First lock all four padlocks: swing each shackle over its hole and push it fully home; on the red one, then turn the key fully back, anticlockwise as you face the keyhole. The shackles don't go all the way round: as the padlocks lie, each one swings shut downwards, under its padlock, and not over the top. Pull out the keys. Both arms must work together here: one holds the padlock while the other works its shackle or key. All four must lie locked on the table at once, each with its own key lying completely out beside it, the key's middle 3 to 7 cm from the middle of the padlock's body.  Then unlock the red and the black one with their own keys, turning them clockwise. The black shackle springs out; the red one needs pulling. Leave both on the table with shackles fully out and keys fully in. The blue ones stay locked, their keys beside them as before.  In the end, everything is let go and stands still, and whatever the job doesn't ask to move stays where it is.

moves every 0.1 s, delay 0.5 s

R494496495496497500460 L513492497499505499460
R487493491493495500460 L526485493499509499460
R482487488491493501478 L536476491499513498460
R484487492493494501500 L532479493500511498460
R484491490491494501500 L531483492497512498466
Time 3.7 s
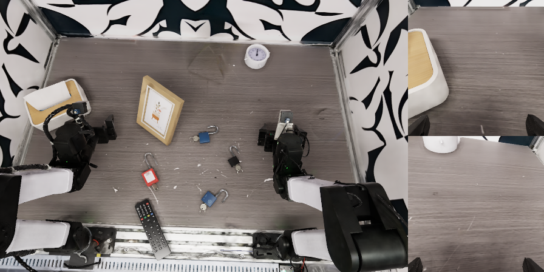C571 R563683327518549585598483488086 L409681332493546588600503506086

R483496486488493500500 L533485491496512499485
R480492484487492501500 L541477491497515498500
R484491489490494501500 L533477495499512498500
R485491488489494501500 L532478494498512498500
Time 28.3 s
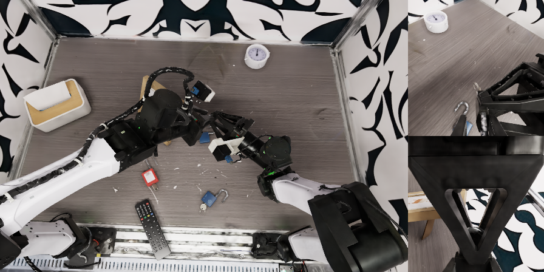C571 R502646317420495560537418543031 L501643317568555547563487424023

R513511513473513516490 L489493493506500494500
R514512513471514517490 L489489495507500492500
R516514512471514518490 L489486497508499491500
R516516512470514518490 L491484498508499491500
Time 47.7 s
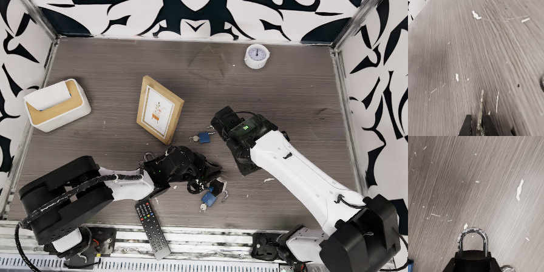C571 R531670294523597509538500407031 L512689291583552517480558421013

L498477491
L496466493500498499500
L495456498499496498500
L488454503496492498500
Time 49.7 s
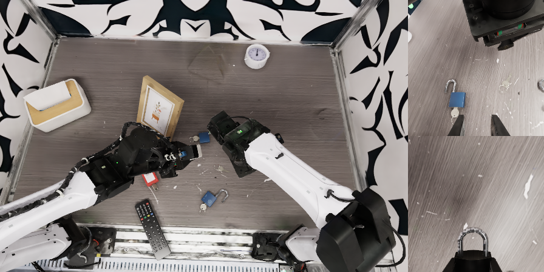C571 R528678294523597509541499409031 L490658297576556533525522406027

R498513501 L486473511492485494500
R499514500 L485469513493485494500
R500512498 L488470512497488495500
R501510498 L490472509498489495500
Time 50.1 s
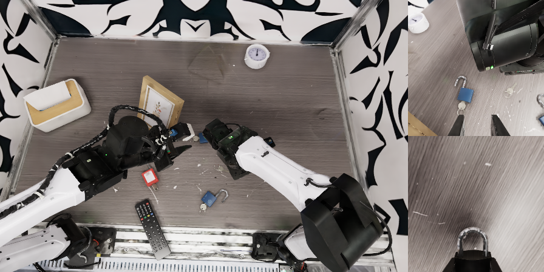C571 R526687295522597511542500409031 L486647302573556540545505411027

R501509498 L490474508498490495500
R501509497 L490473508499490495500
R502509496 L490471509500491495500
R502509496 L491472509501492496500
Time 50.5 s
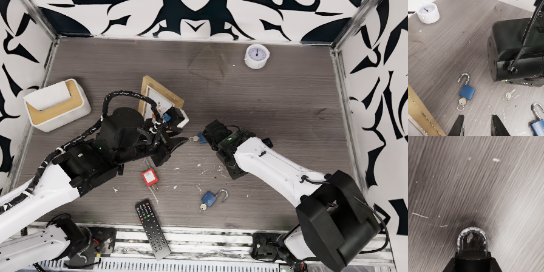C571 R526689296521597512542502409031 L484643305570558542554496416028

R502509496 L490473509501492496500
R502509497 L491473508502492496500
R502508497 L492477507502493497500
R502507497 L493479506503494498500
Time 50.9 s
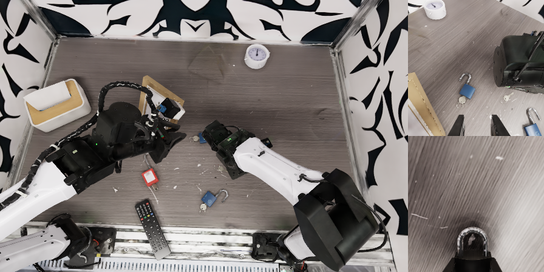C571 R526690296521597512542502409031 L483640306569559543560488421028

R502507496 L493480506504495498500
R502507496 L494481505505496498500
R502505496 L494481505505497498500
R501503498 L494481505506497498500
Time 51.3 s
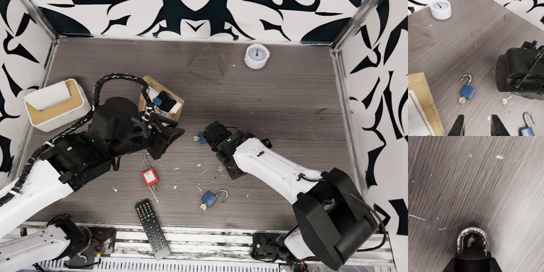C571 R526691296521597512542502409031 L482638307568559544563485424028

L495482505505498498500
L497486503504498499500
L499493502
hold
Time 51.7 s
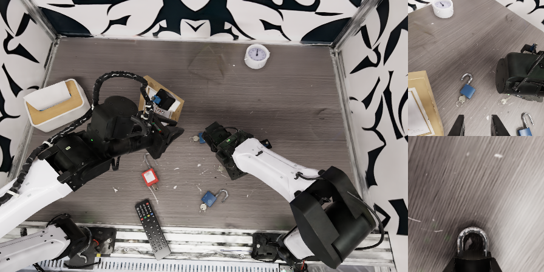C571 R526692295522597511543501410031 L482637307567559545565484425028

L500503499
L501503499
L501503499
L501502499
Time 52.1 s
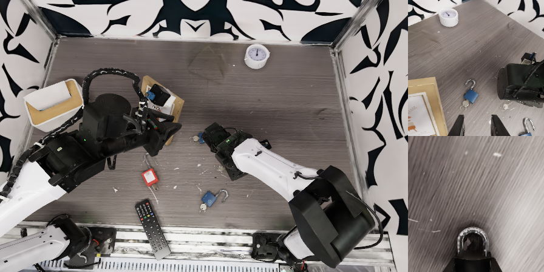C571 R526692295522597511543501410031 L480632309567556549566486426028

L500503500
L500502500
L500502500
L501502499
L500502500
R501500500499500500517 L500502500
R501500500500500500517
R501500500500500500515 L501502499
R499498501 L501502500
R499498502 L500502500
R499498502
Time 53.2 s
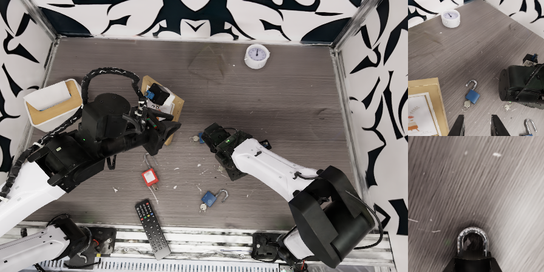C571 R526692295523597511543500410039 L480633309566556550566486427028

R499487503 L505502500500502500484
R498475503 L511502500500503500484
R495465500500499501500 L510502500500503500491
R491456498501497501500 L509499500
R483459486502492502513 L507494499502502499500
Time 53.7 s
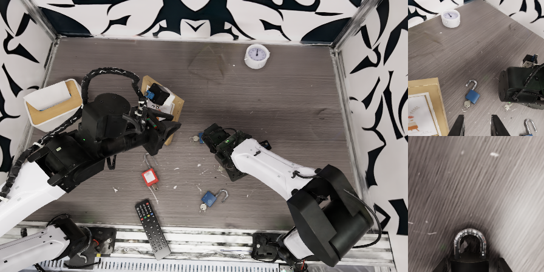C571 R526693294523597510543500410047 L480633309566556550566486427024

R479466474501488501513 L507492499502502498500
R476478465500486501508 L507492499502502498500
R476485464500486501500 L506492500502502498500
R480489470501488501500 L505493500502502498500
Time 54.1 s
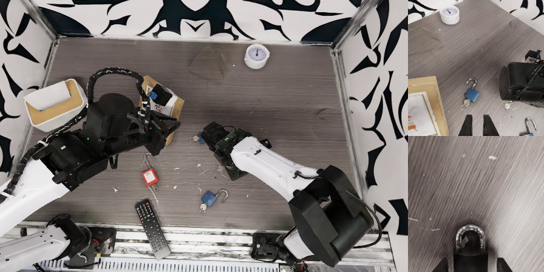C571 R525688295524597510543498410047 L481635309566558548566486427013

R481492469501488501500 L504494501
R481492471501489502500 L504496500
R482491472501489502500 L503497500
R488490483501493502500 L502498500
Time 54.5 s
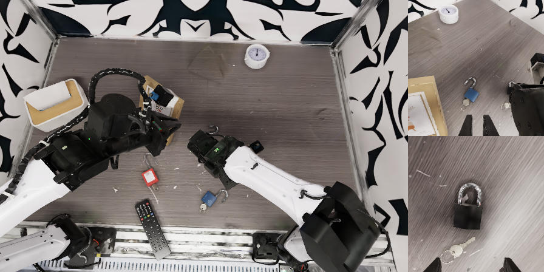C571 R516683286521597514557499418060 L482635308566558548566486426013

R490490486501495503500
R491490487501496502500
R490491486501495502500
R491491487501495502500
